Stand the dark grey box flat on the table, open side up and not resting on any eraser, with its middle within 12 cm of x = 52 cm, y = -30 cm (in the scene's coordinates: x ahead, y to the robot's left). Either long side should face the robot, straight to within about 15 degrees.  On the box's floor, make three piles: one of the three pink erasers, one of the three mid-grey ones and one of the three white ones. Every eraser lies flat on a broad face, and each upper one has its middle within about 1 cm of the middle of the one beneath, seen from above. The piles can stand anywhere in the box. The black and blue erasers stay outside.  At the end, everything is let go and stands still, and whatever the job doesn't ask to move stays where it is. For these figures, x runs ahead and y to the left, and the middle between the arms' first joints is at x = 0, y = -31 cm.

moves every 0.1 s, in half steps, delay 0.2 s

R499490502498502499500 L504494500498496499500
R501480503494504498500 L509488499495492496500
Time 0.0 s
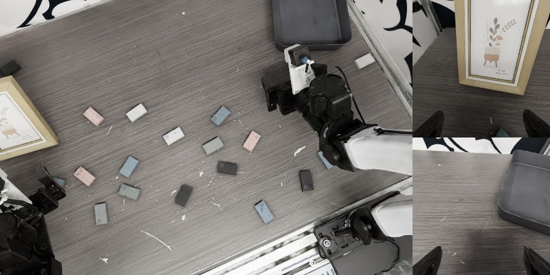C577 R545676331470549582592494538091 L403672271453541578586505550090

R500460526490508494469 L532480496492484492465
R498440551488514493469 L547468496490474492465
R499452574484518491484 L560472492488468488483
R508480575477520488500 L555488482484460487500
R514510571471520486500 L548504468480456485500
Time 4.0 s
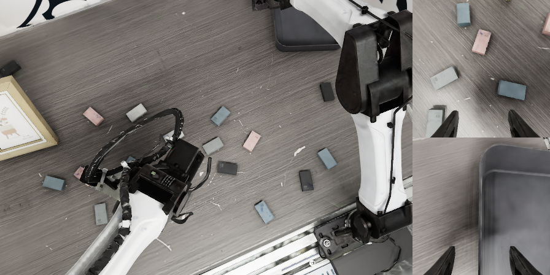C577 R544683386511584552599484504060 L458677263446583516531501595056

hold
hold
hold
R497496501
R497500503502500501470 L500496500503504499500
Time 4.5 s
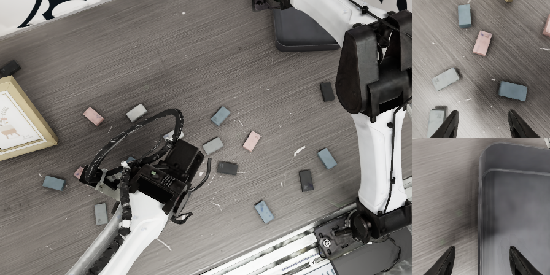C577 R544683386512585552599484504060 L457677263445582516531502595056

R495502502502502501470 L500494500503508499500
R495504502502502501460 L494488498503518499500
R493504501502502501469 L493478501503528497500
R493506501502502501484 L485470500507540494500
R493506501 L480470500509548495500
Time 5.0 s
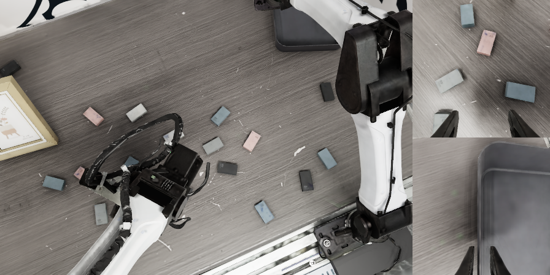C577 R544683386512585552599484504009 L456678261445582516534505594056

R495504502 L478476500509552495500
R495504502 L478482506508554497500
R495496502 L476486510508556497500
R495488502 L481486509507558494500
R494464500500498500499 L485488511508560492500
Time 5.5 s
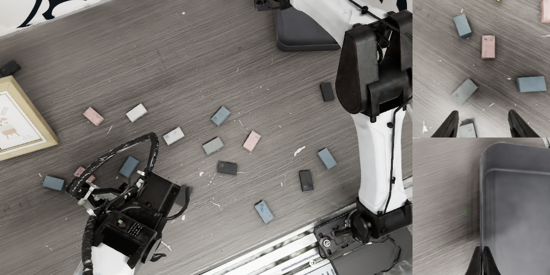C577 R544683386512585552599484503002 L450676255452582530559505581056

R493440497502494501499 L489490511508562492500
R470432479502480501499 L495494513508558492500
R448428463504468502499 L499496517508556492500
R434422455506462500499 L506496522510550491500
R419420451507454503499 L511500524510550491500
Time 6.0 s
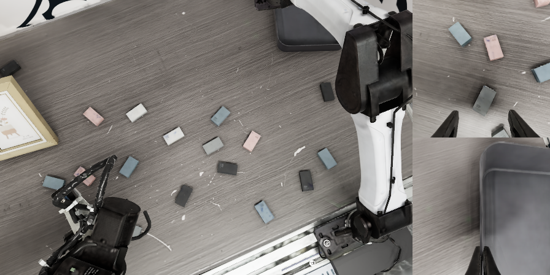C577 R544682384512586550599484504002 L443677250463584541580506560056

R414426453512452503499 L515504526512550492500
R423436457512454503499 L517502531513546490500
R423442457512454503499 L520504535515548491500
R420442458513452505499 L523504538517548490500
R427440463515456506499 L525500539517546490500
